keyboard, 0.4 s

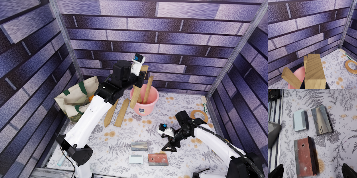R 179 757 303, -67 73 -9, 17 28 94, 87. L 49 411 525, 58 23 78, 80 4 -60, 18. Camera 885, 0 71 70, 100 -1 0

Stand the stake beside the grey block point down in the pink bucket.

R> d2 r5 w7 k2 e2 j2 L> d26 r24 w29 i10 q2 l5 x18
